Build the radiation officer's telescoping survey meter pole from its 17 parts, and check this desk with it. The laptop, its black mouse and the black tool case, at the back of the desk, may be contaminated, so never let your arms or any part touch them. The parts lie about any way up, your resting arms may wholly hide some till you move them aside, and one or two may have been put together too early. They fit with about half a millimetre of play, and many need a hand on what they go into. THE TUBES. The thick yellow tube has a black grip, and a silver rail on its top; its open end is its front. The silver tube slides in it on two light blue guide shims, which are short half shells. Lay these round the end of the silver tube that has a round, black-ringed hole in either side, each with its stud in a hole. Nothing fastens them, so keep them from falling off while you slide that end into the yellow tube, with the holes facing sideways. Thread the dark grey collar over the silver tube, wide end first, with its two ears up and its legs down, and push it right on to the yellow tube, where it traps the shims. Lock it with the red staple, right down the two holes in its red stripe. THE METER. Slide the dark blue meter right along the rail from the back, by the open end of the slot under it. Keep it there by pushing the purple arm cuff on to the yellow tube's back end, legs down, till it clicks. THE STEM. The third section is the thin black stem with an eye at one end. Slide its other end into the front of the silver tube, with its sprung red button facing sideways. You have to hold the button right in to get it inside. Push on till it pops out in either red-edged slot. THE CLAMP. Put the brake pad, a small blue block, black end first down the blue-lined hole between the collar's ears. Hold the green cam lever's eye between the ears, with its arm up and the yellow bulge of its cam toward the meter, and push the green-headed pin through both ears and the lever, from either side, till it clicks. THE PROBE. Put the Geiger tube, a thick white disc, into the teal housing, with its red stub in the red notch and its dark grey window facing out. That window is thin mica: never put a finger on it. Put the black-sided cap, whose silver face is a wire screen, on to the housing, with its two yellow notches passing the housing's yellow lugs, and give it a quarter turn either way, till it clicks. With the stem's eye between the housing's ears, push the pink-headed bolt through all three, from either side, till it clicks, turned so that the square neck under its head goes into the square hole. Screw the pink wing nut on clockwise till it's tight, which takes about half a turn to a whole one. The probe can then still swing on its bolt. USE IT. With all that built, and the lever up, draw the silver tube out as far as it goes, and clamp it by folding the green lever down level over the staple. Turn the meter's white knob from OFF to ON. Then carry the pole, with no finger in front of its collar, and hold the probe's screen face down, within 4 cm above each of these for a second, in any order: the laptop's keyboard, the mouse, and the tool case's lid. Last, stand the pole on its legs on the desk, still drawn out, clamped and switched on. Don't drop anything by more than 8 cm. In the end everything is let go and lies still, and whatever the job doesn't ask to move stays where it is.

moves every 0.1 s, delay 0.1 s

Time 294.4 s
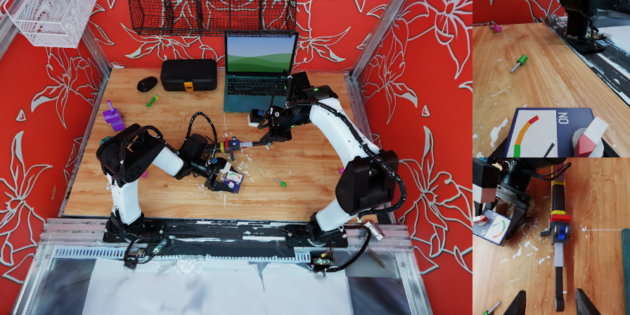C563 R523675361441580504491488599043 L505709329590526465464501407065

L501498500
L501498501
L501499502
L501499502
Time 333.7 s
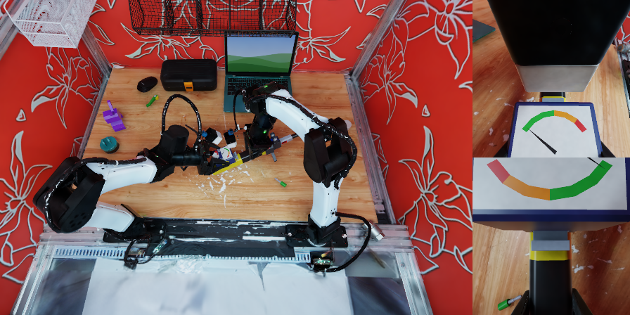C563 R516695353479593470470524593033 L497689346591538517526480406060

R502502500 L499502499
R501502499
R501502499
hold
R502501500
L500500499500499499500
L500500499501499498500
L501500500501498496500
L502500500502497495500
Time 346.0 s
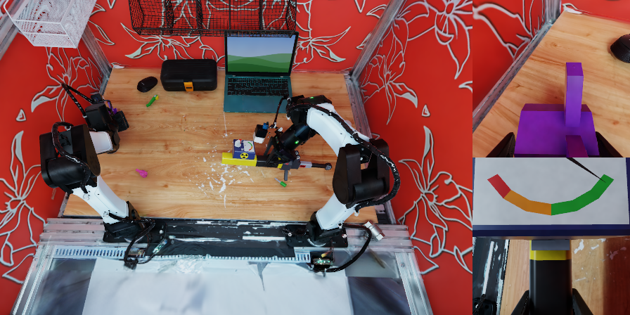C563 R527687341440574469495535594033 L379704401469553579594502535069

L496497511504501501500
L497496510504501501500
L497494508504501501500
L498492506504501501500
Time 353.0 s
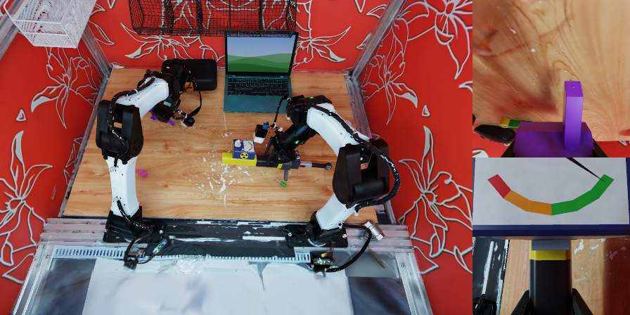C563 R527687341440574469495535594033 L429706403463590522455503411051

L498508491496501505500
L498505491496501505500
L498503490496501505500
L498502490496501505500
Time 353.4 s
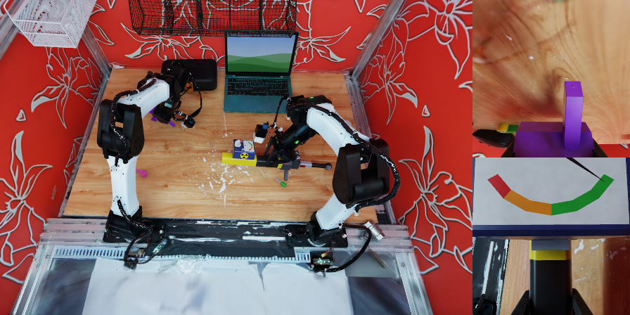C563 R527687341440574469495535594033 L429708403463590521455503411051

L498502490496501505500
L498502490496501505500
L498503490496501504500
L497503491496501503500
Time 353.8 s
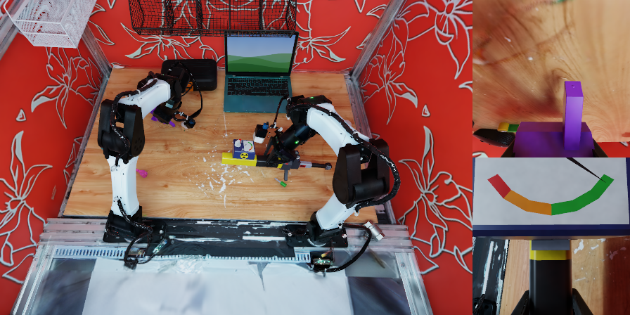C563 R527687341440574469495535594033 L429708402461590521454502411051

L497502493497500502500
L497500496
L499500498
hold
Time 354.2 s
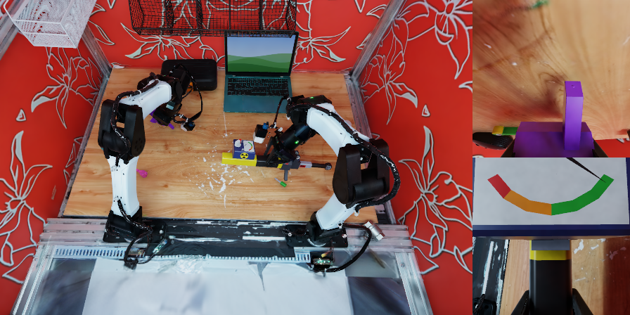C563 R527687341440574469495535594033 L429709400459589519454498411051

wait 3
L501502500
L502505500
L503505500
L504506501
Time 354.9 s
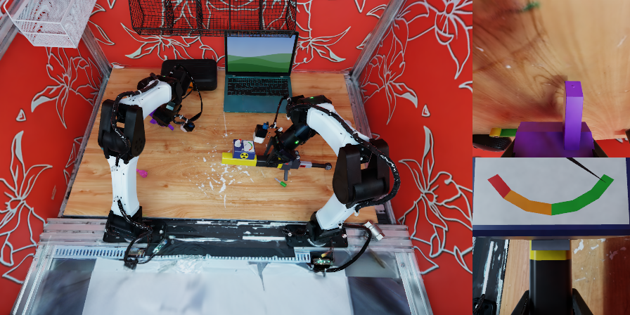C563 R527687341440574469495535594033 L428710399459589518454497411051

L506507503502500500500
L505507503
L504505504503500500500
L503503505503499499500
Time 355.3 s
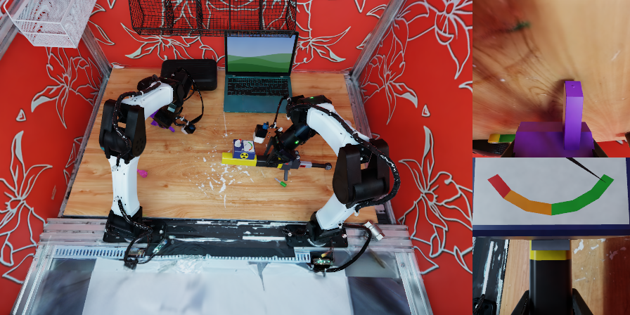C563 R527687341440574469495535594033 L429711398458589517453495412051

L502500506504499499500
L502500506504499499500
L502500506503499499500
L502500505503499499500
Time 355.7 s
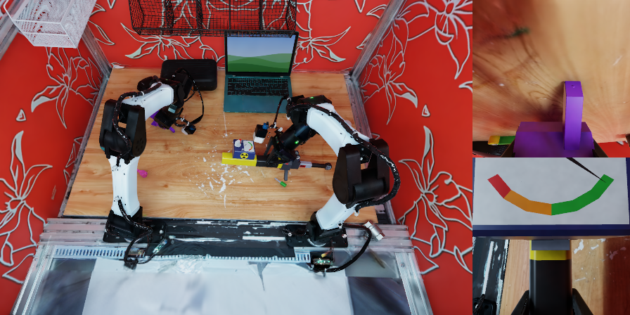C563 R527687341440574469495535594033 L429712399458589518453496412051

L502500504
L501500503
hold
hold
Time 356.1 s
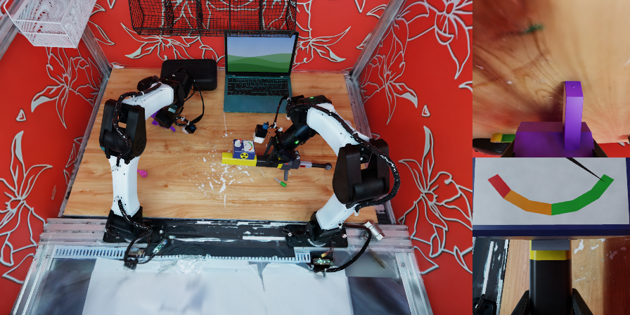C563 R527687341440574469495535594033 L429712400459589519454498411051

hold
L501500500500500500514
L501500500500500500513
L501500500500500500509
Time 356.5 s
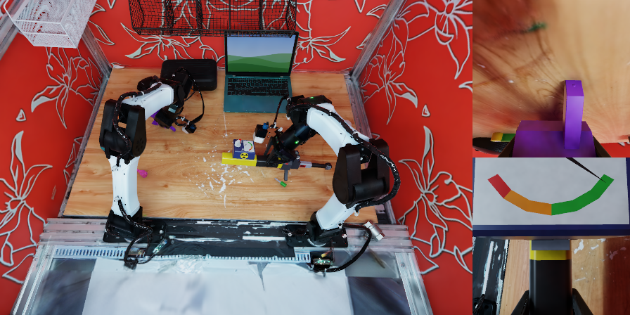C563 R527687341440574469495535594033 L429712400459589520454499411059

L501501498
L501501498
L501501498
L505484496
L509467493499500499500
L510458492503495494500
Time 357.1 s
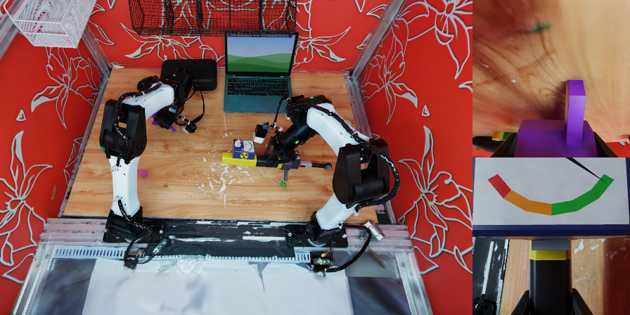C563 R527687341440574469495535594033 L430711400458589520454498411063

L507455492507490489500
L502463490510485484500
L501469492512483481500
L498478493513482479500
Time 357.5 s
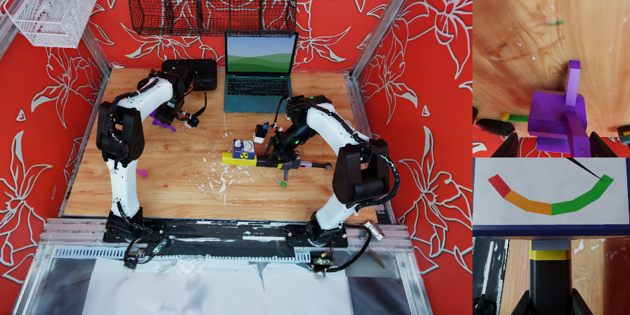C563 R527687341440574469495535594033 L433701399464590522461507408063

L496486495513481478500
L498488498514482478500
L501486501516482477500
L502484503517482476500
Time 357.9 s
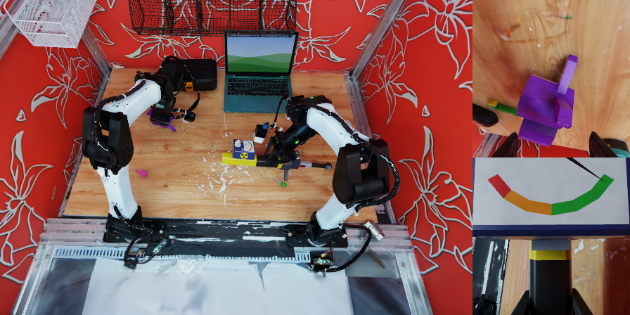C563 R527687341440574469495535594033 L431699395474593525480520404063

L502483505518482476500
L501484506518483476500
L502485507518483475500
L502485507518484475500
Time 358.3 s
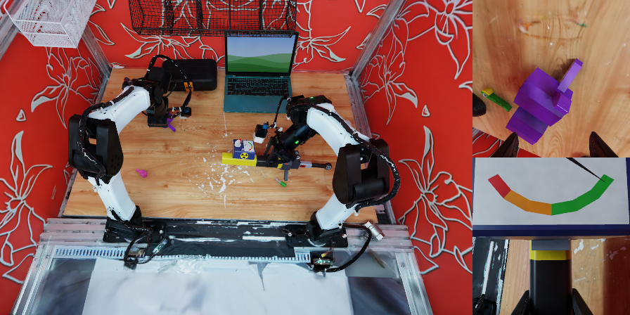C563 R527687341440574469495535594033 L430699393486594532503533406063

L503484508519484474500
L503483509519484474500
L503482509519485474500
L503482511520485474500
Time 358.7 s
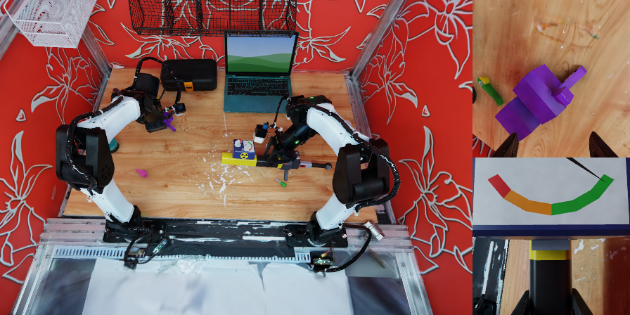C563 R527687341440574469495535594033 L429699392498591541526540412063

L503482510520486473500
L503482510520487473500
L503480511520488473500
L502479512521489472500
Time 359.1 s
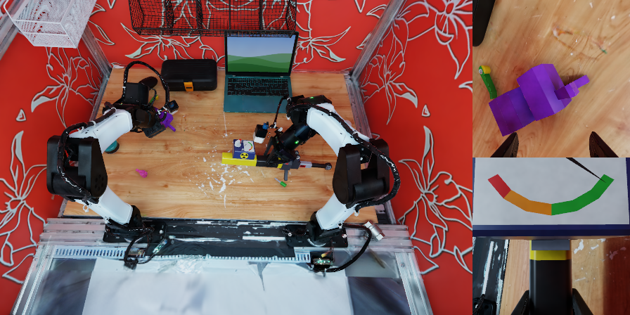C563 R527687341440574469495535594033 L428700390510585551549541423063

L502479512521489472500
L502479512521490472500
L503478512522491472500
L503477512523492472500
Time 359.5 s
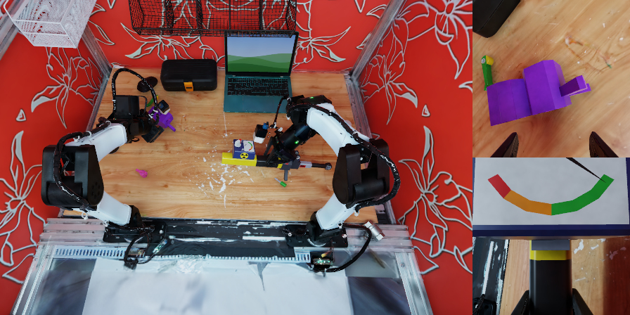C563 R527687341440574469495535594033 L427702389520576561568534435063

L502476511523493472500
L501476511523495472500
L501476512524496472500
L501477511524498473500
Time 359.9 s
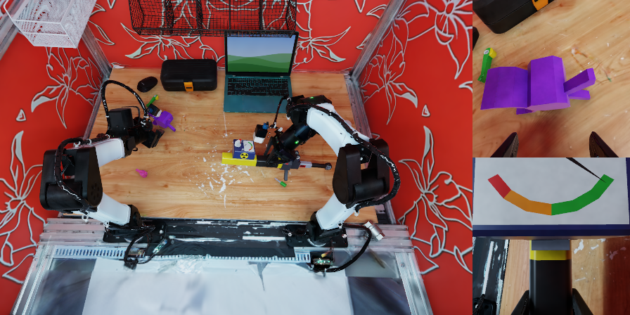C563 R527687341440574469495535594033 L426704388530563572582521447063

L502480510522500476500
L502480509520501479500
L501477509520501482500
L501477508519502484500
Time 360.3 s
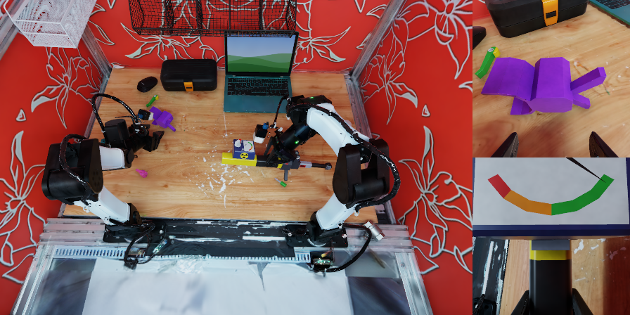C563 R527687341440574469495535594033 L426706389538548579589506454063

L500479505518502485500
L500479504517502487500
L500477504515502491500
L501475505514503495500
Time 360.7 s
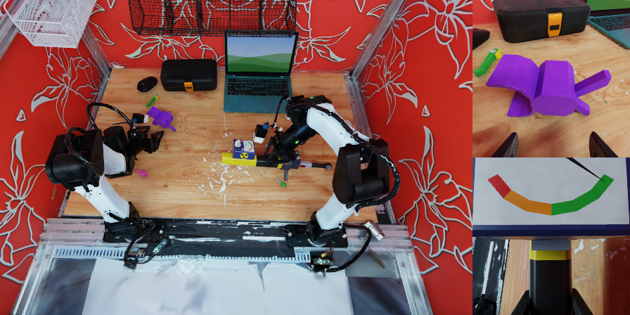C563 R527687341440574469495535594033 L426707389542536583590495457063

L501475505512503498500
L501481503510503500500
L500486501508502500500
L500487501507502500500
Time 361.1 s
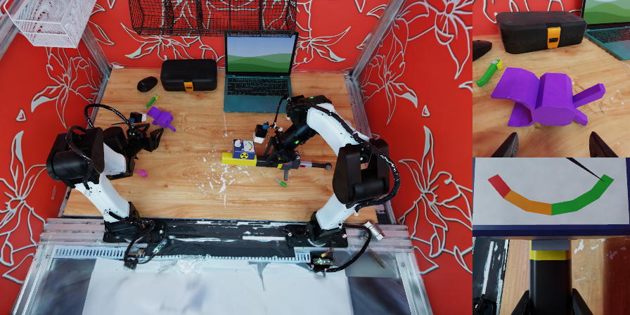C563 R527687341440574469495535594033 L426704390543530585590495456063

L500490500505502500500
L500493500504501501500
L500496500
L500498500
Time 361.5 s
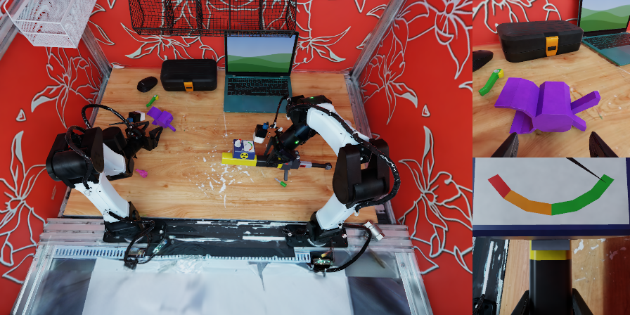C563 R527687341440574469495535594033 L426701390545526586589497455063

hold
hold
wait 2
L502507505500501500500
L504512510500502500500
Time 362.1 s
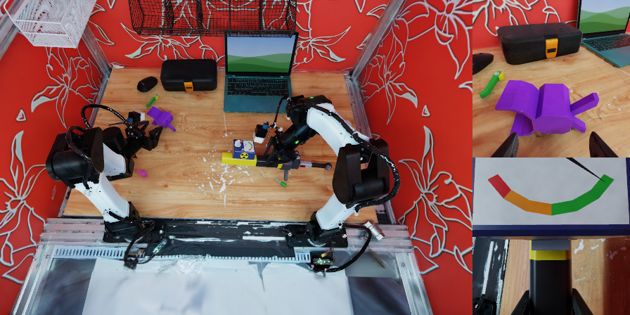C563 R527687341440574469495535594033 L426701390545525586589497454063

L506515513
L505507514502502500500
L506499514504502501500
L505498513504502501500
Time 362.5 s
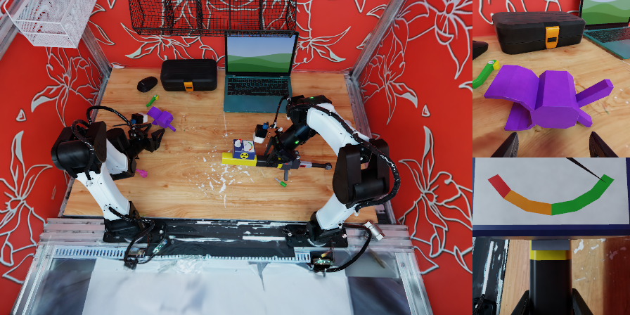C563 R527687341440574469495535594033 L427707392546527585589495454063

L506500513503502501500
L505500511
L505500510
L505501510
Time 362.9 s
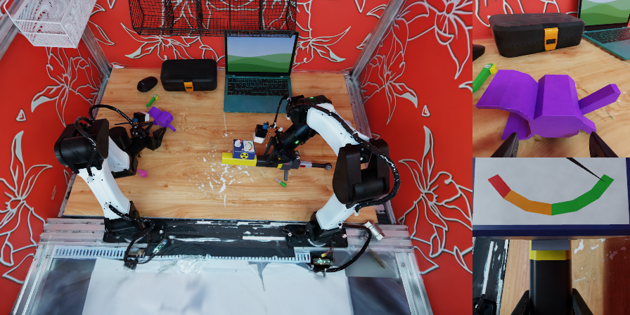C563 R527687341440574469495535594033 L428708394547526584588496452063

L505502511
L504502510
L502499509
L500497507
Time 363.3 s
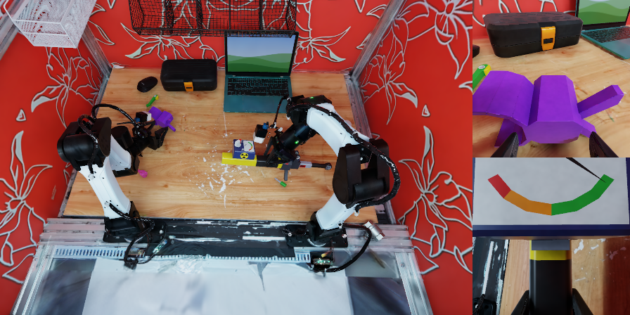C563 R527687341440574469495535594033 L429709395548526584587496451063

L500498507
L500498506
L500498506
L500499505
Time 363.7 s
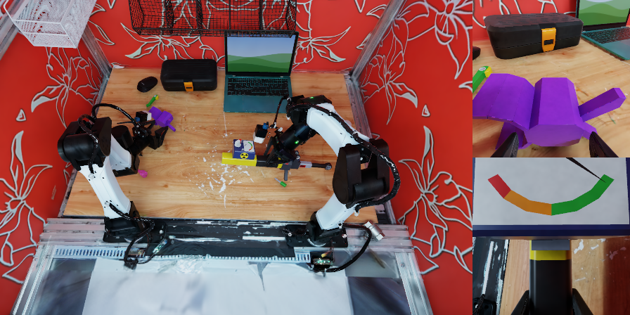C563 R527687341440574469495535594033 L429708396548525584587497451063

L500500503
hold
hold
hold
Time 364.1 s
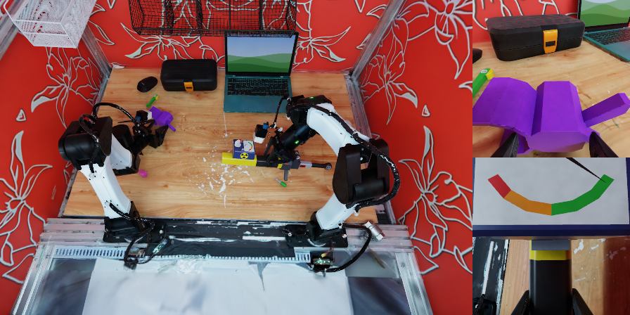C563 R527687341440574469495535594033 L429708397547525585588498452063

L500500500500500499477
L501500500500500500477
L501500500500500500487
L500500500500500500494
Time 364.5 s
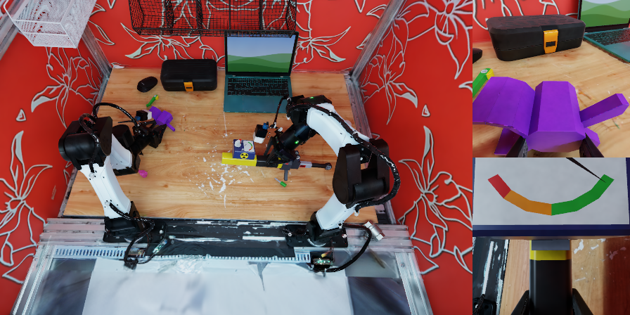C563 R527687341440574469495535594033 L429708397547525585588497452046

L500500500500500500494
L500500500500500500494
L500500500500500500504
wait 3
L501485499501501501500
L502470498
L510464489506506505500
L517461482513511509500
